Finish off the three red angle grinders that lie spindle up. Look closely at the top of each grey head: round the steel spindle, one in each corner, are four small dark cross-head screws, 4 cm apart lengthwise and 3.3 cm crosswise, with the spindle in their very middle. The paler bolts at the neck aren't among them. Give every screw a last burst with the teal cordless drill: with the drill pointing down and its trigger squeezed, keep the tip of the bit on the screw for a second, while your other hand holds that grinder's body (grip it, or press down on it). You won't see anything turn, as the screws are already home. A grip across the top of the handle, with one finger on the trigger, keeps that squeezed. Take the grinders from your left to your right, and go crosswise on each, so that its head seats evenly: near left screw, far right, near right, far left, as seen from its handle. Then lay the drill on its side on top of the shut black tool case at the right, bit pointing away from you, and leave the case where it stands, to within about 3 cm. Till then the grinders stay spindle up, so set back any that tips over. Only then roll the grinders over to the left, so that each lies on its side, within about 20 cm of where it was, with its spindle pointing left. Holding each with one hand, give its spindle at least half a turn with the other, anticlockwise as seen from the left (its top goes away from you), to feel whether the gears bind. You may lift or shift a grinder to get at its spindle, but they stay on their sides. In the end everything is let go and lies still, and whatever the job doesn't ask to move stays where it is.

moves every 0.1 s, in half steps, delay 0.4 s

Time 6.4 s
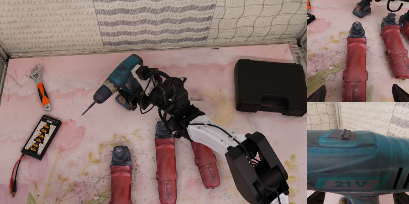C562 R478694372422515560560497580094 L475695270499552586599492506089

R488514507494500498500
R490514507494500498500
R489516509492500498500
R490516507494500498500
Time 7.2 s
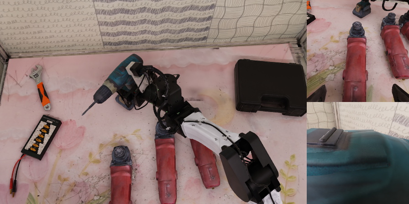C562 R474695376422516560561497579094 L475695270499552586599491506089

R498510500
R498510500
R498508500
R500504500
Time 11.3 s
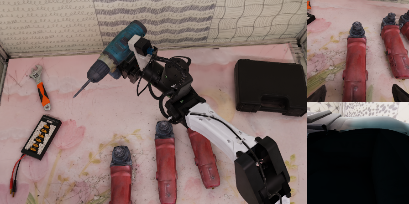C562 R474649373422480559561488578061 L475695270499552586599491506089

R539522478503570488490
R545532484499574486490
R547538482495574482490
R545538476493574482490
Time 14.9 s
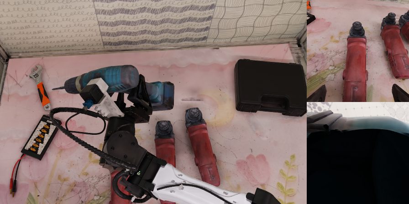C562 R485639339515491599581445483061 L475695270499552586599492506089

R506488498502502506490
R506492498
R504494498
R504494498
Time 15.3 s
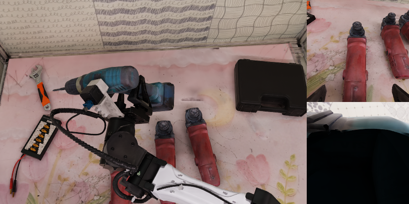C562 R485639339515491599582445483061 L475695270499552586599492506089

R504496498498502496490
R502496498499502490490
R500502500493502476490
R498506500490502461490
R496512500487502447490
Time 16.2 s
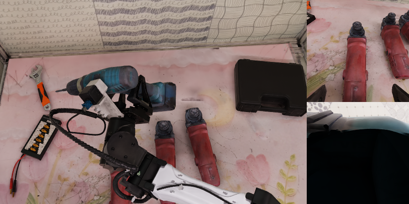C562 R485640339515492598577439483061 L475695270499552586599492506089

R488528497484500429490
R486534499484500427490
R486536499482498425490
R484538499484498427490
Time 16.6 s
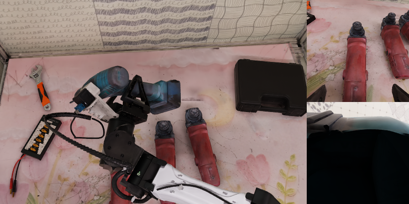C562 R485642339515494599557419486061 L475695270499552586599492506089

R484542499484498429490
R484542499485498439490
R484544499487498449490
R486546501490500461490
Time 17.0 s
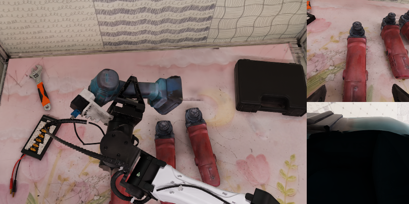C562 R484644339514496599531405492061 L475695270499552586599492506089

R488544501491500472490
R488544501493500478490
R488546503493500482490
R488544503493500482490
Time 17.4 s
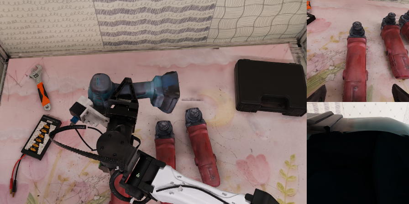C562 R483646338512498599509400497061 L475695270499552586599492506089

R488544501493500484490
R490544501493500484490
R490542503495502484490
R490542501495502486490
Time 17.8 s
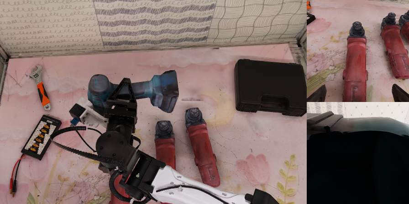C562 R483647338511498599505400498061 L475695270499552586599492506089

R492540502495502486490
R494534502497502490490
R498522502496502492490
R502508502
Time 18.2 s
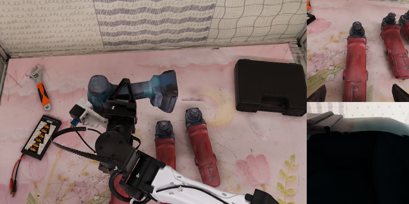C562 R482647338511499599503400498061 L475695270499552586599492506089

R504496500
R504492500
R504490500
R504492500
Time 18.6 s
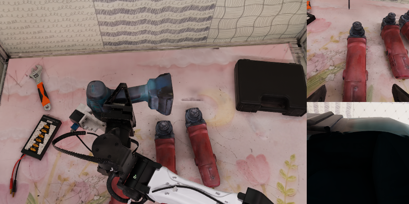C562 R481653338511501599497400501061 L475695270499552586599492506089

R504492500
R504492500
R504492500
R504492500
R502492500
R502492500 L498530504498502500500
R502492500 L498560508498504500500
R502492500 L499582512496506500500
R502492500 L511588515496506496500
R502492500 L525578513496506492500
R502494500 L531570512498504492500
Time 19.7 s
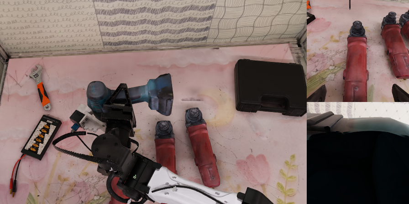C562 R481653338511501599496400501061 L474697270499552585600493505089

R502492500 L536552510499504490500
R502492500 L534542508501504490500
R502494500 L528524505501504490500
R502494500 L522512503500502492500
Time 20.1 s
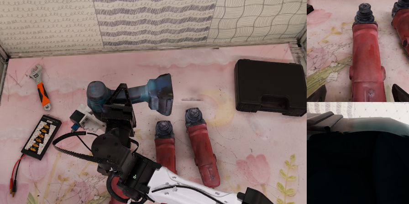C562 R481653338511501599496400501061 L471711272498553585600496505089

R502494500 L518504503500502492500
R502494500 L512502503
R502494500 L508502502
R500494500 L506502502
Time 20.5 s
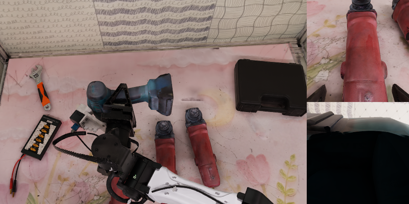C562 R481653338511501599496400501061 L473717273500554584600494503089

R500494500 L506500502
R500494500
R500494500
R500494500
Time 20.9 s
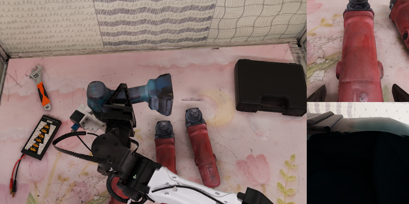C562 R481653338511501599496400501061 L475717274502554584600492503089

R500494500 L498500500500500502493
R500494500 L498500500500498502493
R500494500
R500496500
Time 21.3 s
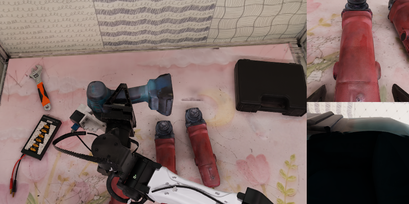C562 R481653338511501599496400501061 L475717274503554584600491502089

hold
hold
L504498500500500498460
L504498500500500498460
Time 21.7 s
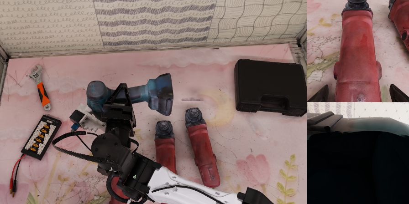C562 R481653339511501599497400501061 L475717274502554584600492502082

L506498500500500498460
L504498500500500498460
L504498500500500498460
L504498500500500498460
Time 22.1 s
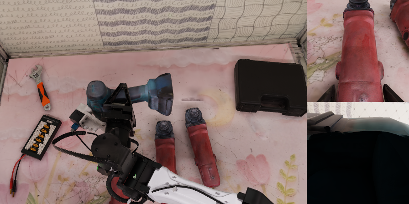C562 R481653339511501599497400501061 L475717274501554584600493503059

L504498506
L503498512
L503498524
L502498536
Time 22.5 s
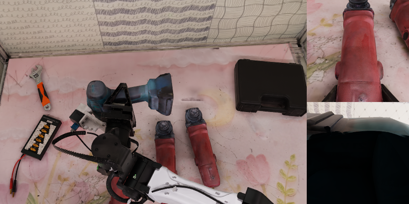C562 R481653339511501599497400501061 L475717274501554584600493503055

L500498544
L500498544
L500500500500500500490
L500500500500500500490
L497500478
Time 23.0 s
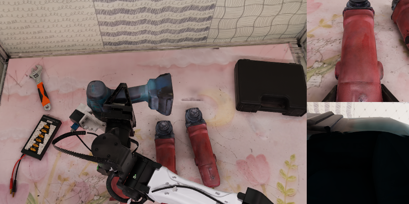C562 R481653339511501599497400501061 L475717277500555583600492505055

L497500484
L497500488
L496500494
L498500496
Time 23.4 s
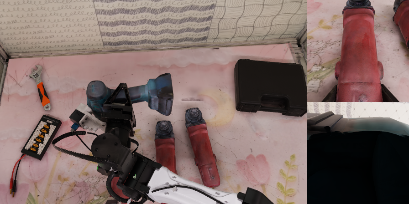C562 R481653339511501599497400501061 L475717278500556583600492506055

L498500496
L499474516516496497490
L500450536530490494490
L501438552537486490490
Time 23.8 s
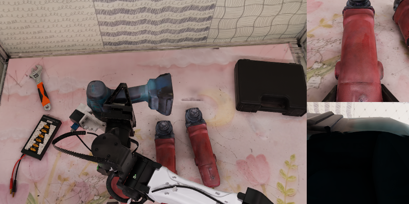C562 R481653339511501599497400501061 L475717277499556583600492506055

L505428566541484486490
L504428574541484486490
L504428574539486484490
L506430568537488486490
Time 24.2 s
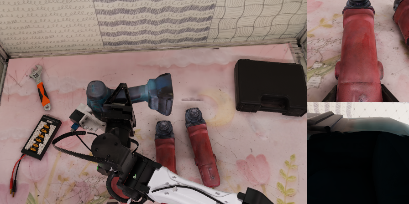C562 R481653339511501599497400501061 L475717277499556583599492506055

L509432567535488484490
L512450549525494487490
L512468535517498489490
L513470525515498489490
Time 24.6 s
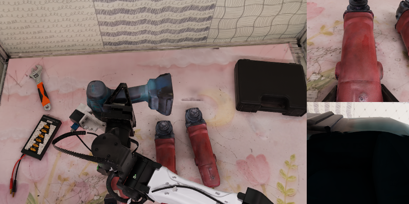C562 R481653339511501599497400501061 L475716284497554584599491510055

L511480517511500489490
L511486511507500488490
L510492507503502488490
L510496505501502488490
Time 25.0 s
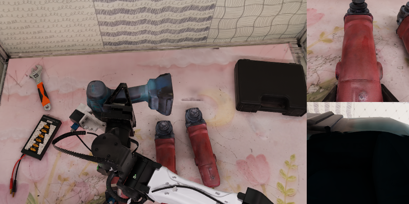C562 R481653339511501599497400501061 L474715287496552585599494509055

L510502501499504490490
L510504501499504490490
L510508497495504490490
L508512494492504492490
